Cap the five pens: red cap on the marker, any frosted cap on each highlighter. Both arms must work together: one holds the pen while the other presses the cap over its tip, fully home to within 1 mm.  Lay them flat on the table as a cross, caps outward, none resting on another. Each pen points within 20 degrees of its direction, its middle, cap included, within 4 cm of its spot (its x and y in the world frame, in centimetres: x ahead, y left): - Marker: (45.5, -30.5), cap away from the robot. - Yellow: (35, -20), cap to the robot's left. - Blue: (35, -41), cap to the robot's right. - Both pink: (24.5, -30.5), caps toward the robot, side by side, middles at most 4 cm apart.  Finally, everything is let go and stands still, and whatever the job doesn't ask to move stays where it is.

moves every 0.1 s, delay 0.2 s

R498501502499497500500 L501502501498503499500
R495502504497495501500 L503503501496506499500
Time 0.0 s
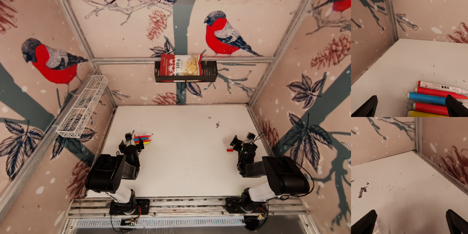C550 R609698371536527589592507461093 L427697371467523592594505533092

R493503505494488501500 L506504502492513498500
R491501507492483502500 L507502503489518497500
R490497510491478502500 L509502504487522497500
R485498512489474502500 L513505506484525497500
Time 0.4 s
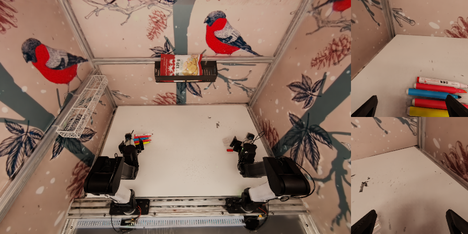C550 R609701371532532589593506465093 L427698370472528592596505528092

R482502511487471502500 L517509505482528498500
R479506508485470502500 L518511503481529498500
R478506506485470501500 L519510501481529499500
R478505505485469501500 L519509499482529500500
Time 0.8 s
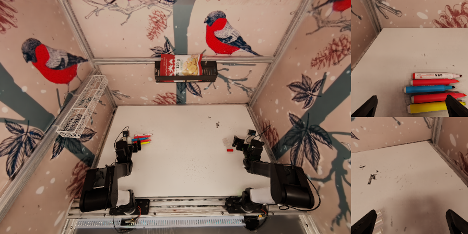C550 R608700374514541590598506483093 L427699372490541590599505509092

R479503504486469500500 L518507498483529501489
R480504503486470499500 L517507497483529502489
R480509500485470499495 L516510496482529502485
R480512498484470498495 L516511494482529503490
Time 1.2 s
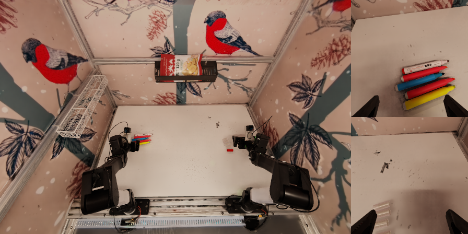C550 R605700377492552585600504507093 L430700373510556582599504484085

R482510497484470498490 L515511492482528504485
R482508497485471497492 L514510491483528504490
R483508495486471497489 L513510491483528505486
R483509493485471496492 L512509490483527506490
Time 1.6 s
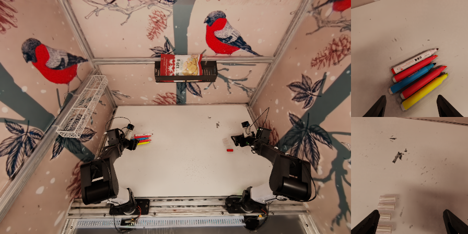C550 R602701379474564572595502532084 L432702375526569567592505460066

R482509492485471496489 L512509488484527506486
R482508491485472496492 L513508487484527506490
R482508490486472495489 L512508487484527508485
R480508489486471495492 L513508487485527509490
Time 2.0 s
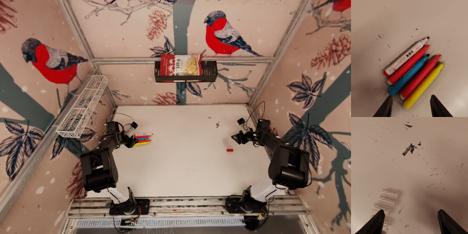C550 R601702382465575556584500554070 L432704376533580550580505440048

R480508489486471494489 L511508486485526511486
R483508488486472492492 L508509486485525512490
R485509487486473491489 L506509486486525513487
R487509486486474490492 L505508486486525513492
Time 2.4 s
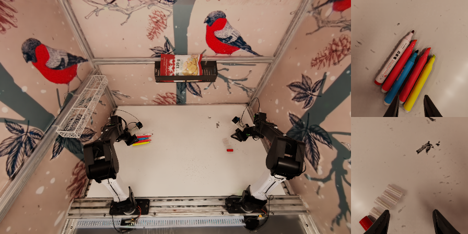C550 R597703384459582539568499574056 L435706376535588532562504421030

R488510486487474489489 L504508485487525514500
R489509486487474489492 L503507486487525515500
R490509486488474489489 L503507486488523514500
R491509487488474488493 L502507487489521513500
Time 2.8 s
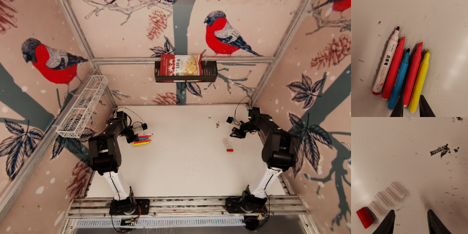C550 R595704385462589524547496588042 L437708377527595517541505409020

R492509486489474487489 L502507487491514509500
R492509486490474487492 L503508488492509506500
R493509486490474487490 L503506489493505503500
R494509486491475486494 L502504490494503501500
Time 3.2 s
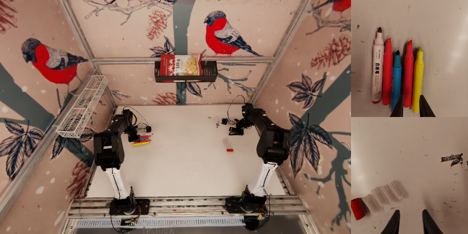C550 R592706387471595513524495597029 L438710376518598508523504403020

R495509487492475486500 L502502491495502500500
R495509487492474486500 L502501491495502500500
R496508489494474486500 L502502491495502500500
R497509490495475486500 L502502491495502500500
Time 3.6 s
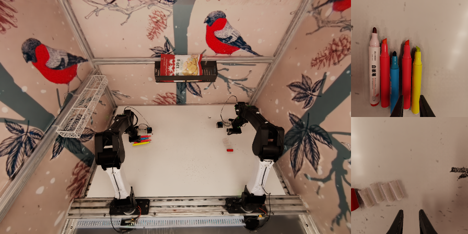C550 R590707388483598506499494600022 L438711376516598507521504402020

R497509490495478487500 L502501492495501500500
R498510492495481489500 L501501494496501500500
R497512493495487492500 L501499497
R497513493494492495500
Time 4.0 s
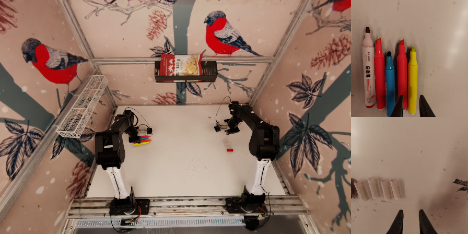C550 R588708388495600505476494597022 L439711374516599504520500402020

R497513492493495497500
R498511491493497498500
R498508490493497499500
R498505490494498500500
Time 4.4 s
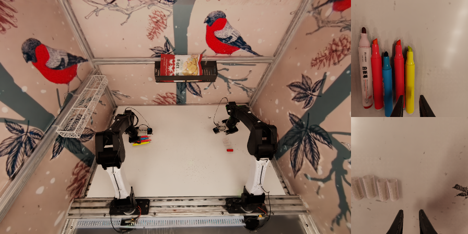C550 R587710389500600505469495595022 L439711374516599502520499402020

R497505490494498500500
R497505490494498500500
R497504490494498500500
R498503491495499500500
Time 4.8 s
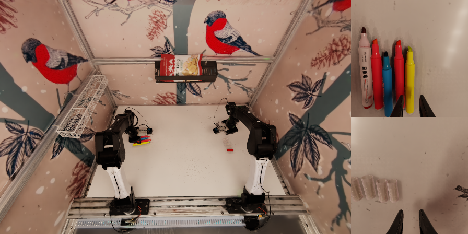C550 R587711389500600505468496595022 L439711374516599502520499402020

R499500494497499500500
R500499497
hold
hold
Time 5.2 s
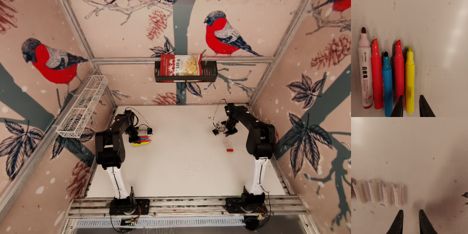C550 R587712387500600500467500594022 L439711374516599502520499402020

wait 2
R502497492500501500500
R504495483
R507493471500504500500
R509487467502505500500
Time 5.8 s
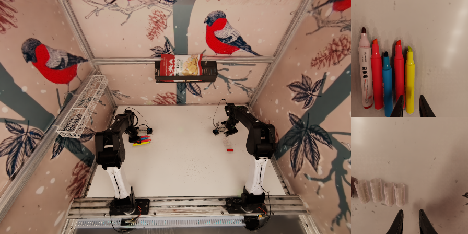C550 R587712386500600499467501594022 L439711374516599502520499402020

R509482473505506500500
R508484486506505500500
R509492489505506500500
R509498489504506500500
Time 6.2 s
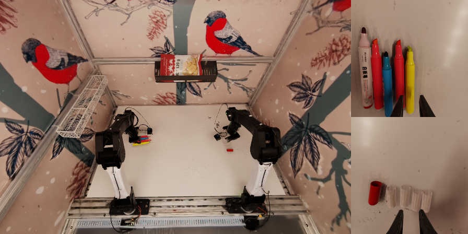C550 R588711375501600496467504594022 L439711374516599502520499402020

R509501486503506500500
R508497489504505500500
R507496493505505500500
R506495497505505500500
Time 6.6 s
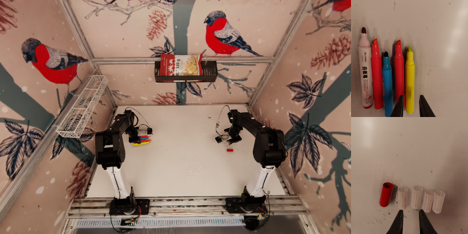C550 R589712371500600495469504595022 L439711374516599502520499402020

R506497497504505500500
R506500496504504500500
R506501494503504500500
R506500495503504500500
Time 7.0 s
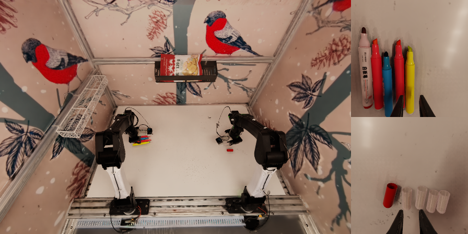C550 R589712369500600497469503595022 L439711374516599502520499402020

R505497499504504500500
R505495500504504500500
R505495500504504500500
R505494499504504500500
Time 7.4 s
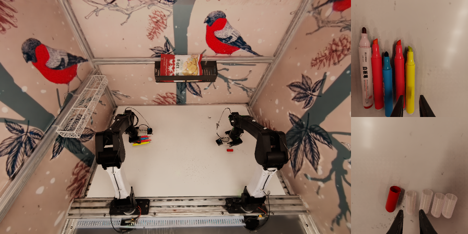C550 R590714368500600496470504595022 L439711374516599502520499402020

R505494499504504500500
R504495500503503500500
R502497501
hold
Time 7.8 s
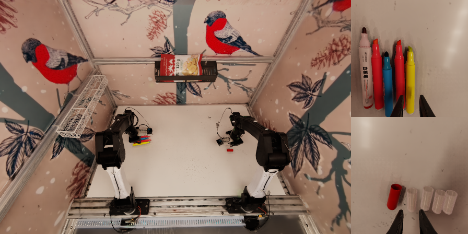C550 R591712368500600499472501596022 L439711374516599502520499402020

hold
hold
hold
hold
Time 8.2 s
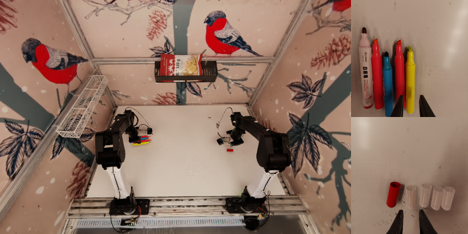C550 R591712368500600500473500596022 L439711374516599502520499402020

R501502498 L497503498
R502503497500501500500 L495505497
R503504497 L492507495500501500500
R503503498 L491510493
R501505500 L493511491
R500508501 L494509492
R499510501 L497511493
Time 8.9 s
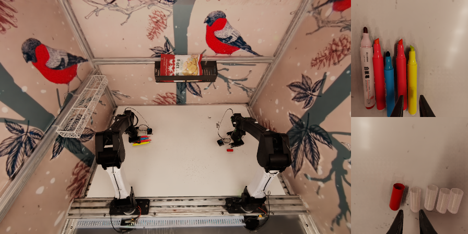C550 R592714367500600499474501597022 L438712374516599503519500402020

R499512502 L499514494
R499514502 L500517492
R499515502 L500519492
R499513501 L499514492
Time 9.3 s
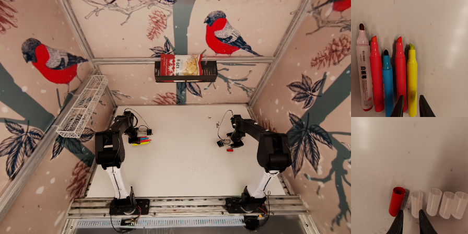C550 R592716366500600500474500597022 L438714374516599504518501402020

R499515498 L499513493
R499517496496500500500 L499514493
R499516498497500500500 L499516492
R499514499 L499518491
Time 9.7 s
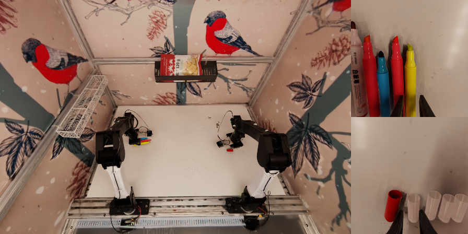C550 R592718367500600502474498597022 L438716374516599503518500402020

R499512498 L499516491
R499510498 L499513492
R499510498497500500500 L498510493
R499509498 L499510492
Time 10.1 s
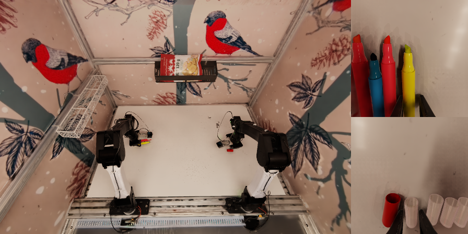C550 R592720367500600502474498597022 L438719373516599503518500402020

R499507498498500500479 L499510492498500499479
R499507498498500500479 L499510491498500499479
R499507500498500500487 L499510491498500500487
R499507500498500500487 L500510491498500500487
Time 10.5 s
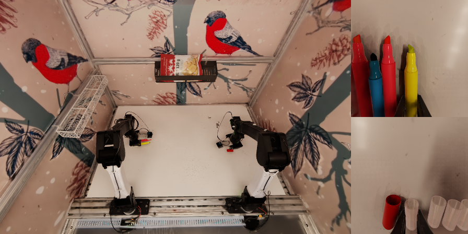C550 R592720367501600501475499597015 L438719373516599504518501402014

R499507500498500500487 L500510491498500499487
R499507499 L499510491
R499507500 L500510491497500499490
R499507500 L500510491497500499490
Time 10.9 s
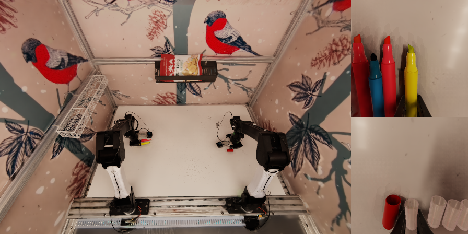C550 R592720367501600501475499597015 L438719373516599504518501402014

R499507500 L500510491497500499490
R499507500 L500510491497500499490
R499507500 L500510491497500499490
R499507500 L500510491497500500490
R499507500 L500510491497500499490
R499507500 L500510491497500499490
R499507500 L500510491497500499490
R499507499 L500510491497500499490
R499507500 L500510491497500499490
R500507500 L500510491497500499490
R500495500 L500496496497500499490
R500482500 L500481501497500499490
R499470501 L506464503
R498458502500499500490 L511449502
R493459505504499501490 L525458495497498500490
R487463504507498502490 L538469489497497499490
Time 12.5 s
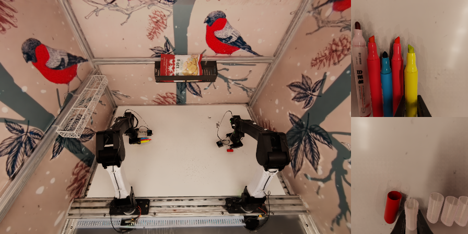C550 R592717367501600499475501597015 L438714376516599505518502402014

R483465504510498503490 L545476488497495499490
R484470505509498503490 L531479492499494500490
R480476507511497504490 L528480495501491500490
R477481509514497505490 L531479497502489500490
